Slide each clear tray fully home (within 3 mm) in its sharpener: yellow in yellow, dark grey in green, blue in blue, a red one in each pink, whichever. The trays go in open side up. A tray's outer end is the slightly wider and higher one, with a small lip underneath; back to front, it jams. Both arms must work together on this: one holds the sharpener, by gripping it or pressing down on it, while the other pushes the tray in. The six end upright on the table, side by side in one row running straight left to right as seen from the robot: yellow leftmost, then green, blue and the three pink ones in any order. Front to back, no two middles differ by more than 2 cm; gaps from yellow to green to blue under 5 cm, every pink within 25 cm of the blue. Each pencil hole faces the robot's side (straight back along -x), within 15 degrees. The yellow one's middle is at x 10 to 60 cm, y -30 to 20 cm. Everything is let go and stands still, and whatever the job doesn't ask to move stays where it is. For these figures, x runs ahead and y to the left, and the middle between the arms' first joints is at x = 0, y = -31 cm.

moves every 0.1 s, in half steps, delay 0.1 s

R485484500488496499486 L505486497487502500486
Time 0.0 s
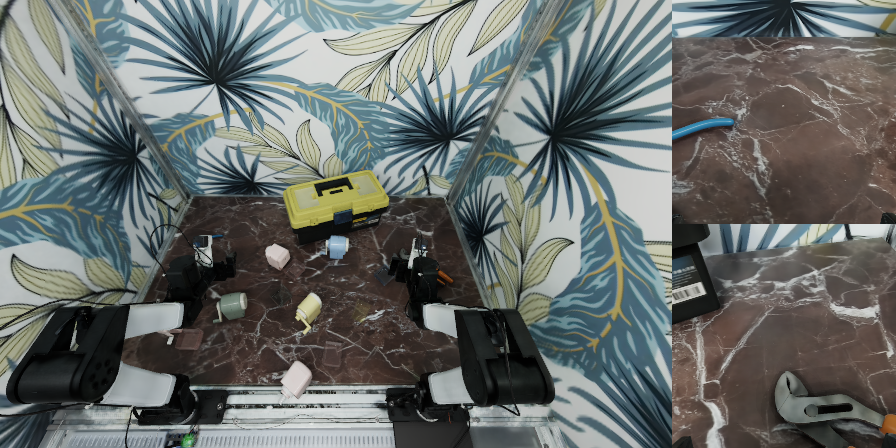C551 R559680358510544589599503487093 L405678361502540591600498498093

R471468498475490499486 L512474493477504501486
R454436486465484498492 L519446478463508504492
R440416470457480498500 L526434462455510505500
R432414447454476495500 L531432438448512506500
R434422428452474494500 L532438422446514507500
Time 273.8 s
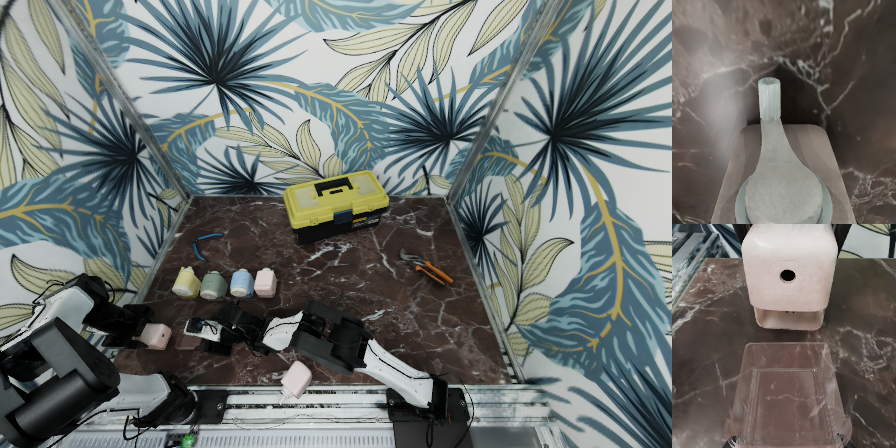C551 R400697299408539496496500600047 L371688299511599500504500600053

R500504500501500498460 L502508501
R497504497498504499490 L500506500
R492502491498508499490 L500506500
R493502494498510499490 L502508501
R489502495498514499490 L500506500
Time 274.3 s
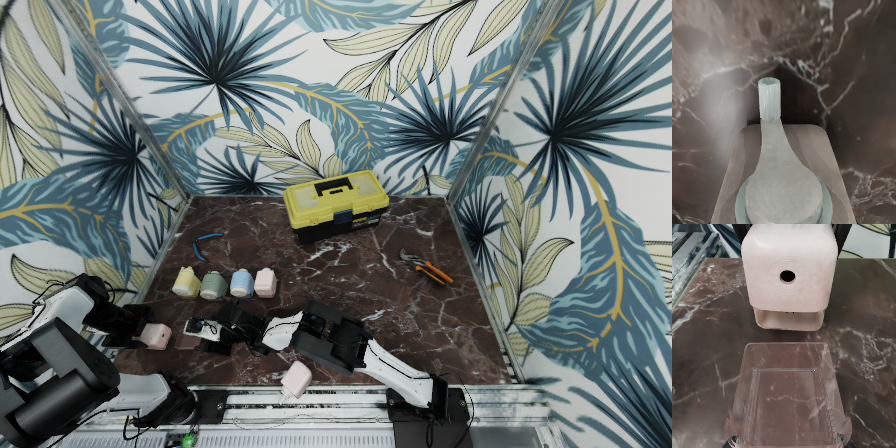C551 R400697299408539497497500600047 L371688299511599500504500600053

R486502490498516499490 L500506500
R487502488498514499490 L502508501
R492502491498510499490 L502508501
R495502496498508499490 L502506501
R498502499498506499490 L500506500
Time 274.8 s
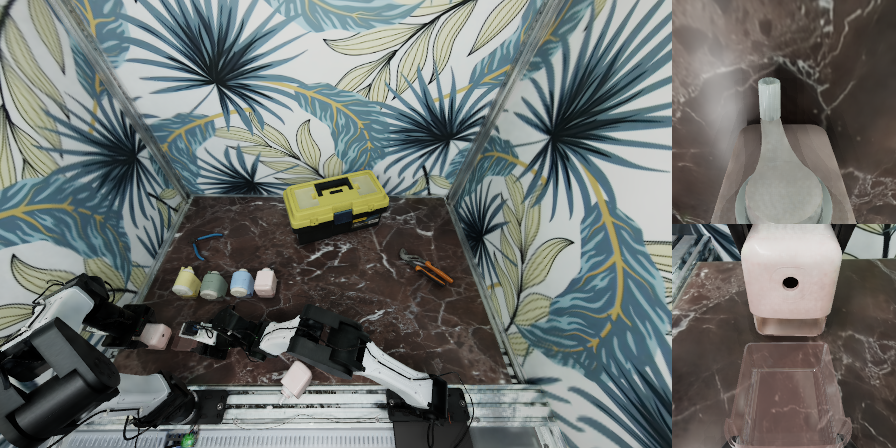C551 R398697298408539501501500600047 L371688299511599500504500600053

R498502499498506499490 L500508500
L502506501
L500506500
L500508500
L502508501
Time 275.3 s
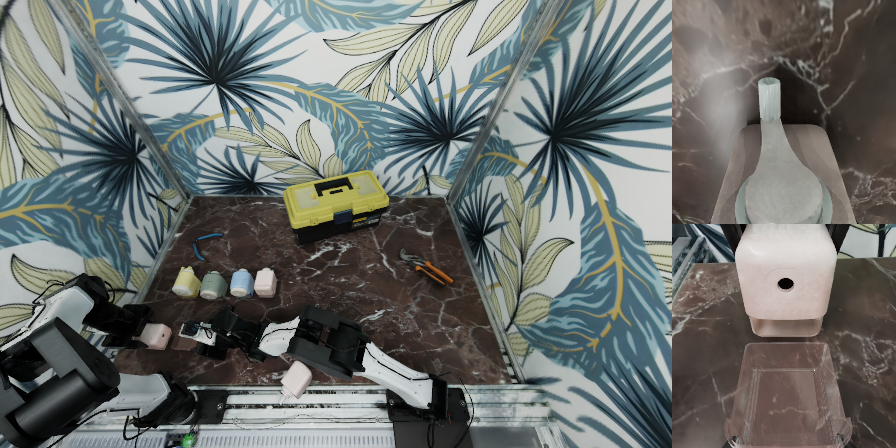C551 R398697298408539503504500600047 L371688299511599500504500600053

L502508501
L502506501
L502506501
R492504498 L500508500
R487508496500502500490 L500506500
R480506498 L502506501
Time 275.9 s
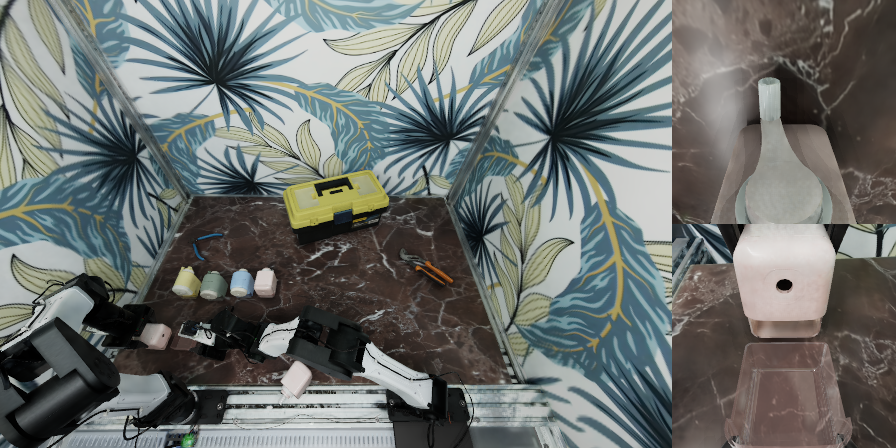C551 R397697298408539504505501600047 L371688299511599500504500600053

R478506496 L502506501
R480506498 L500506500
R480506498 L500506500
R486502498 L500506500
R492500498501500498490 L502506501
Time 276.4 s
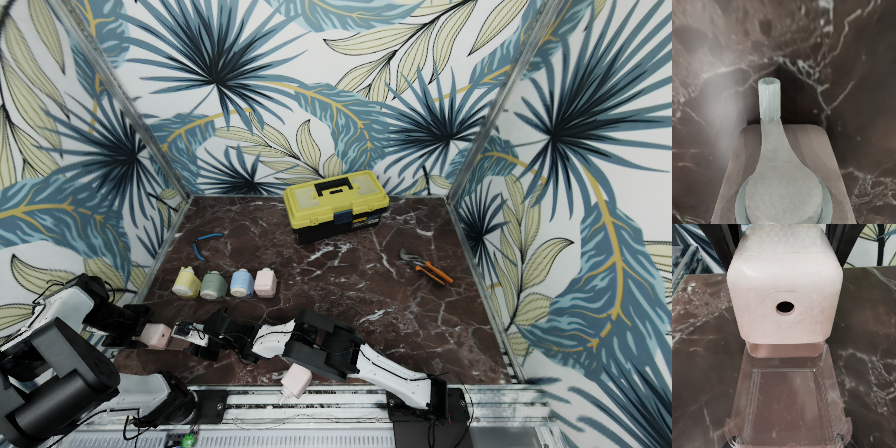C551 R392697298408538505506500600047 L371688299511599500504500600053

R499494498499500502490 L502508501
R501488498 L502508501
R501488498 L500506500
R501488498 L502506501
R501488498 L502506501
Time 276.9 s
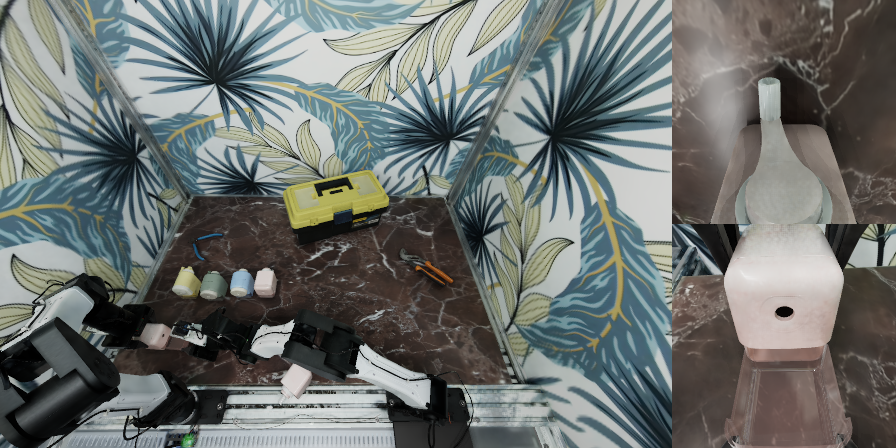C551 R392697298408538505506501600047 L371688299511599500504500600053

R501488498 L502506501
R495486496501498504490 L502508501
R490484497 L502508501
R484484497 L500508500
R478484498 L500506500
R473488500 L502508501
R473498500 L502506501
R473502500 L500506500
R473506500 L500508500
R477506499 L502508501
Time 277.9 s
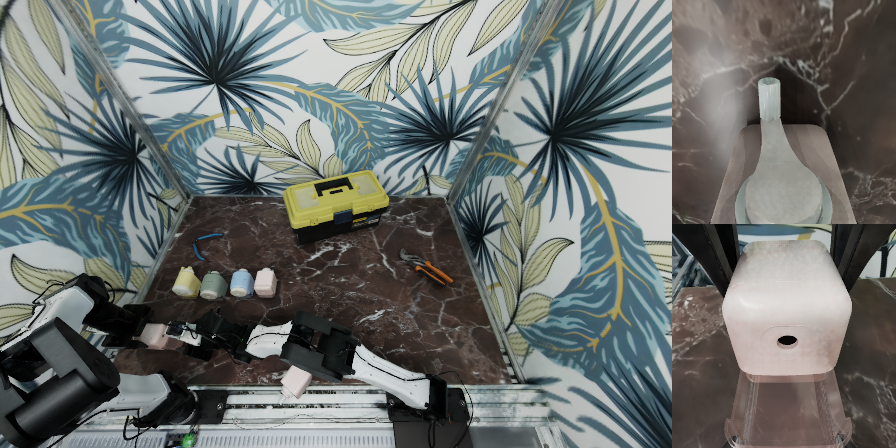C551 R387696298407537505506501600047 L371688299511599500504500600053

R477504499 L502506501
R477502501 L502508501
R480502503 L500506500
R480502503 L500506500
R479502502 L502506501
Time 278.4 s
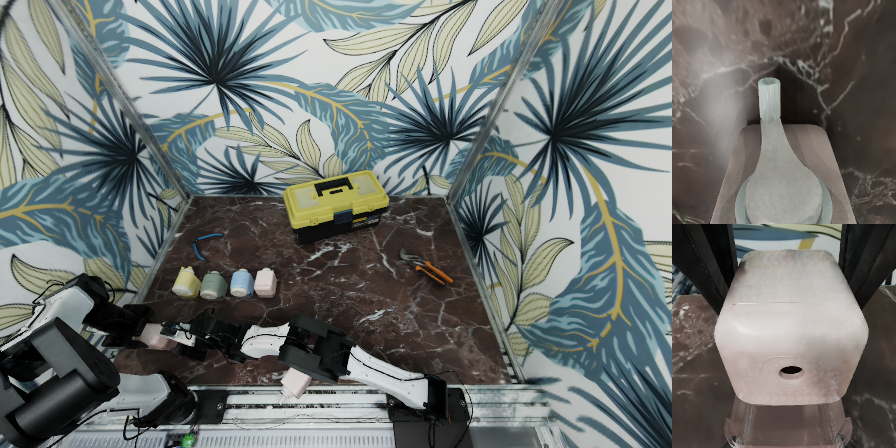C551 R384697298407536505505501600047 L371688299511599500504500600053

R481502501 L502506501
R483502501 L502508501
R484504499 L500506500
R481502501 L500506500
R481502501 L502508501
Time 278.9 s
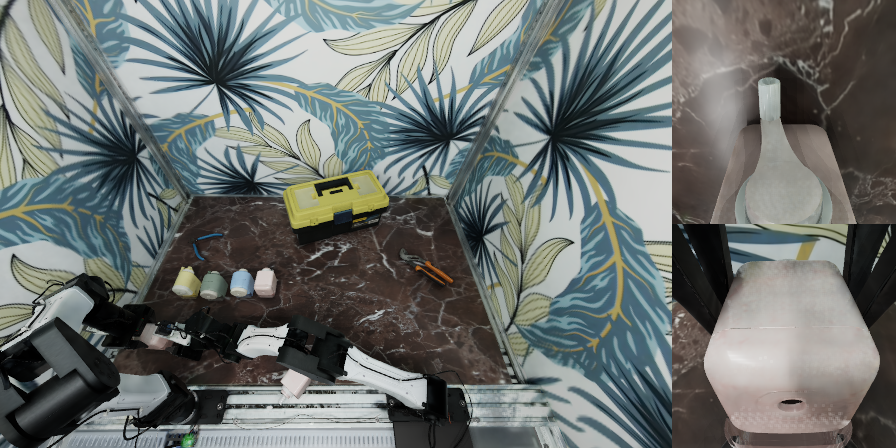C551 R380697298407536505505501600047 L371688299511599500504500600053

R481502501 L502508501
R480502503 L502506501
R487502502 L502506501
R492502500 L504508499
R494502500 L507508498
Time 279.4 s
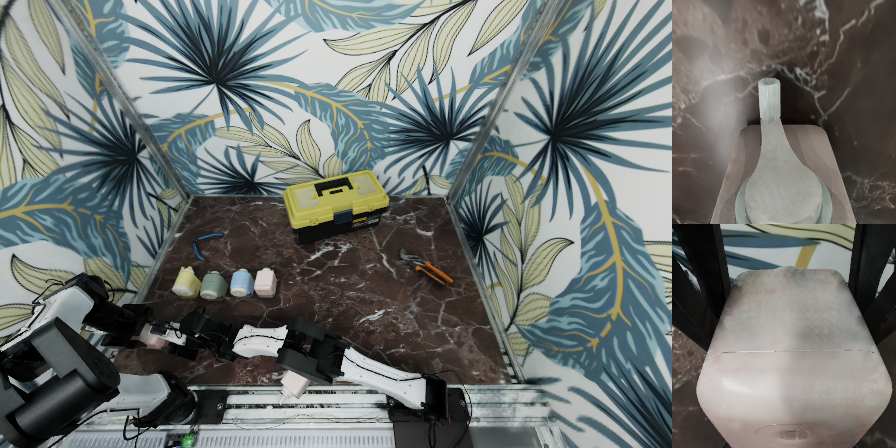C551 R378697298407537505505501600047 L370688299509600500504499600053

R494504500 L509508498
R494502500 L509508498
R494502500 L509508498
R494504500 L509508498
R494504498 L509508498
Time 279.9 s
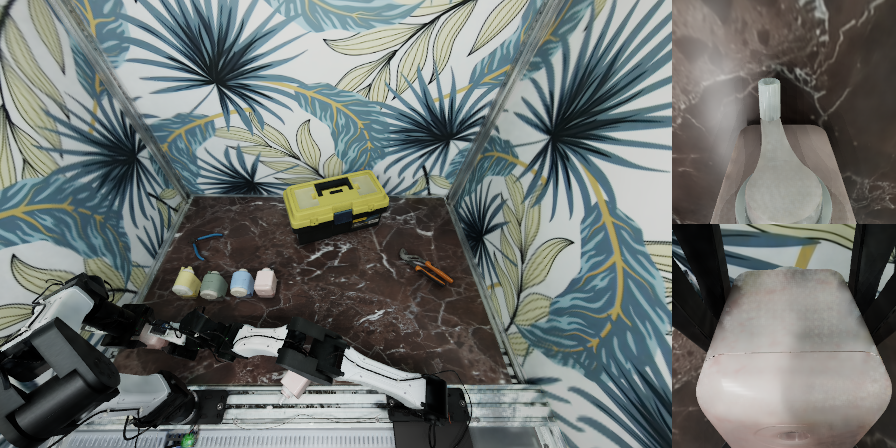C551 R378697298407537505505501600047 L370688299509600500504499600053

R498504499501500502525 L509508498
R502504499501500502525 L509508498
R511504499501500502523 L509508498
R519504499 L509508498
R538494499 L509508498
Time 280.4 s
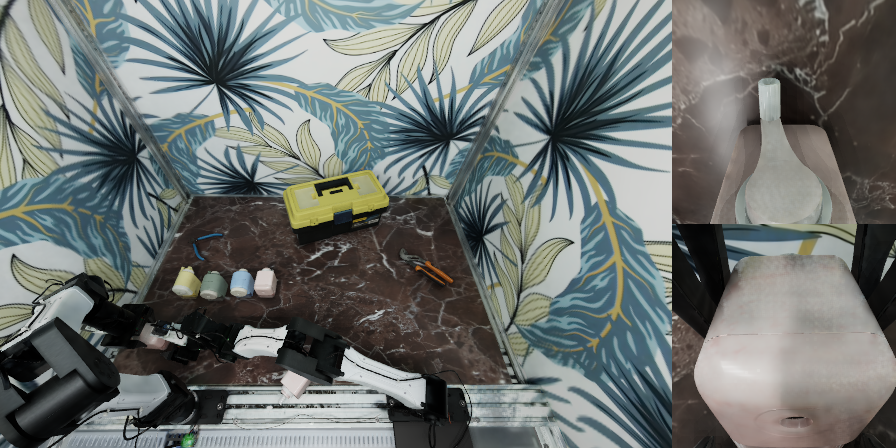C551 R378698298407536505505501600071 L370688299509600500504499600053

R557488498 L509508498
R548490500501500498485 L509508498
R525488505500500500485 L509508498
R507486511500500500491 L509508498
R505488510 L509508498
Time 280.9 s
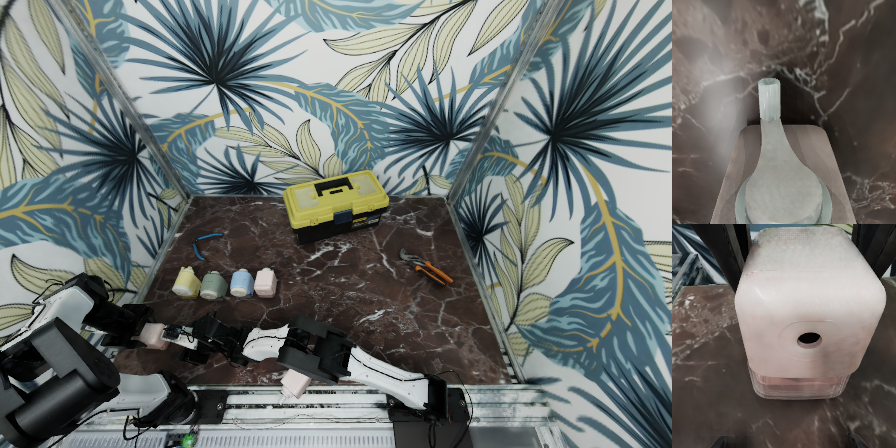C551 R385699296407536505505500600057 L370688299509600500504499600053

R505488512 L509508498
R507488512 L509508498
R502488509500500500460 L509508498
R499488504500500500460 L509508498
R481488507502500501471 L509508498
R467486507502500501491 L509508498
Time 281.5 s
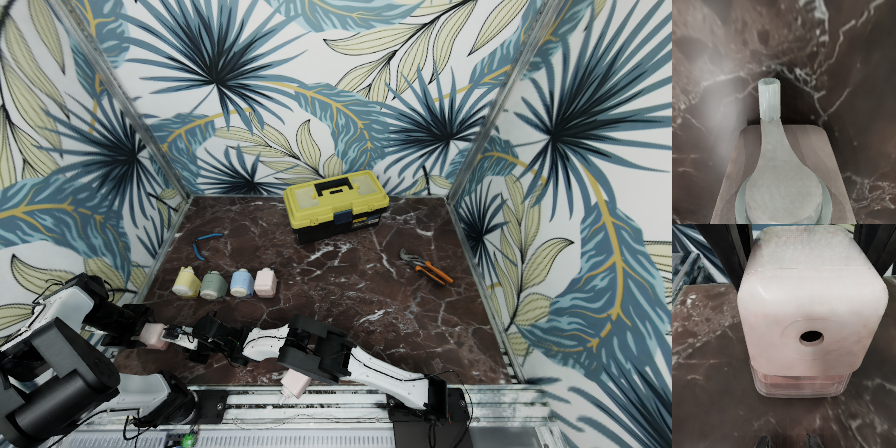C551 R385699296407537504505501600016 L370688299509600500504499600053

R467486507 L509508498
R467502507 L509508498
R474530505 L509508498
R482540503 L509508498
R489536503 L511508497498502493490
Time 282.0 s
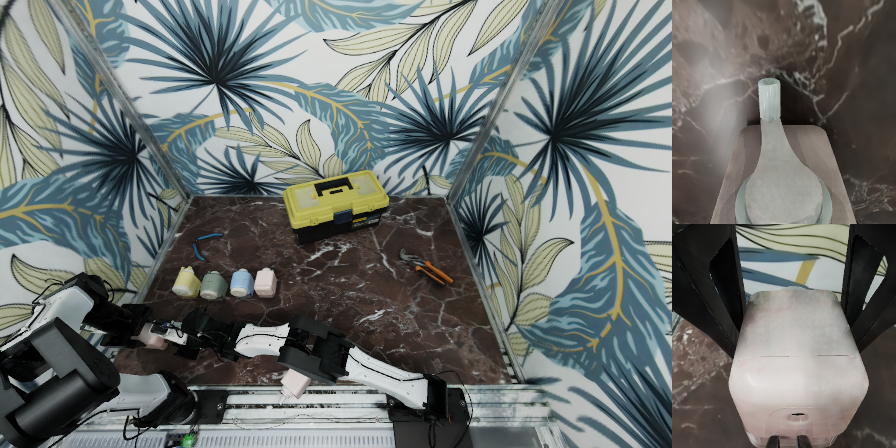C551 R380693298407535504505501600009 L369687299508600500504499600053

R492524500 L516508496498502493490
R500514500 L516508496498502493490
R504510499 L514508496498502493490
R511512499 L514508496498502491490
R515504500 L514508496498502491490
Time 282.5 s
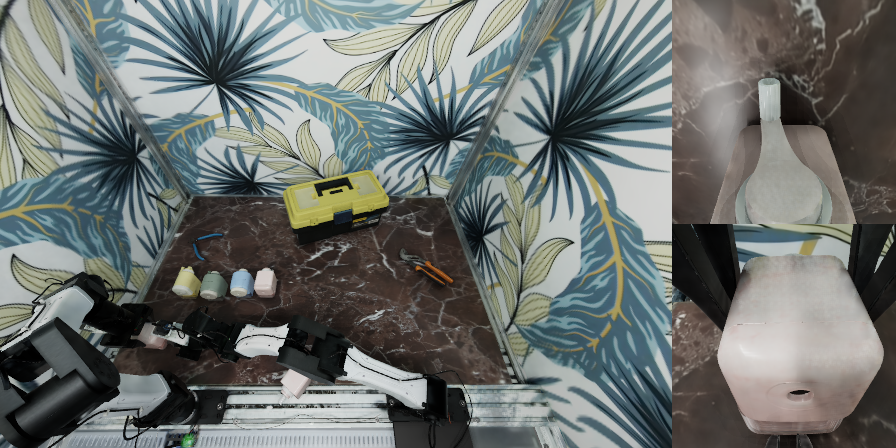C551 R381698298408539504505501600009 L369687300507600500504499600053

R512486503502502507500 L514508496498502491490
R516486503 L514508496498502493490
R512486503 L514508496498502493490
R505486506 L514508496498502491490
R500486506 L514508496498502491490
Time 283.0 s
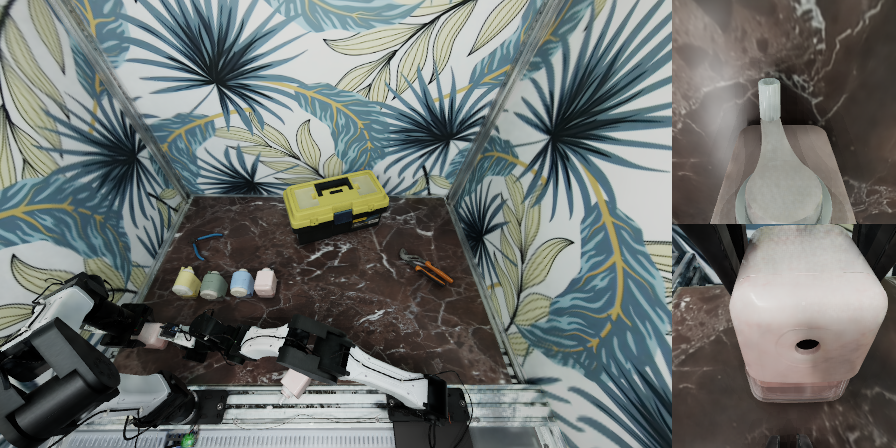C551 R384699297408538504505501600009 L369687300507600500504499600053

R498486506 L514508496498502493490
R498486506 L514508496498502493490
R498486506 L514508496498502491490
R499486504 L514508496498502491490
R497486503 L514508496498502493490
R497486503 L514508496498502493490
R497486503 L514508496498500491490
